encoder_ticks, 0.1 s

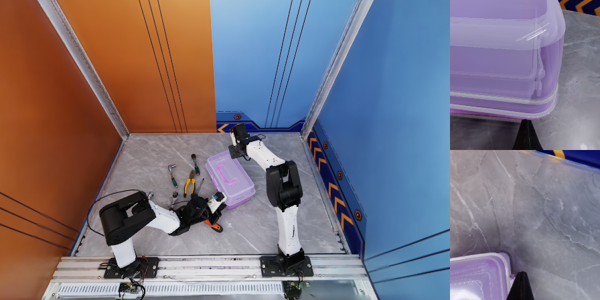R joints 20 122 101 -36 1 1, 512 -128 110, 52 15 -84, 31 -95 1, 0. L joints -56 106 33 46 2 0, 238 -60 44, 47 -76 -46, -85 -53 1, 0. Camera -131 -65 883, 65 0 -76, -1 -100 0
2274,3441,3200,1633,2063,2061,0,1409,3255,2424,2575,2074,2046,0

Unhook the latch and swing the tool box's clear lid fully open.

2276,3460,3300,1503,2043,2038,0,1422,3211,2394,2576,2100,2062,0
